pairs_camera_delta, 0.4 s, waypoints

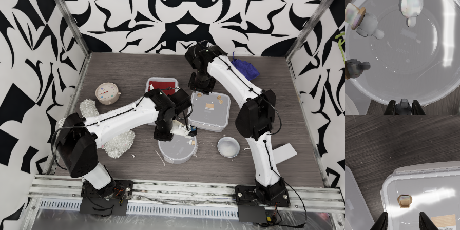R 121 -104 878, 3 34 94, 95 29 -14, 33. L -24 81 780, 4 47 88, -17 87 -46, 18. Camera 843, -1 -47 -88

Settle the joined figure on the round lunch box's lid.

R: position x=+0 y=-1 z=-2 rotation rx=+0.4 ry=-0.2 rz=+0.2 grip=+1 | L: position x=+0 y=+4 z=+5 rotation rx=-0.1 ry=+0.1 rz=+1.4 grip=-18
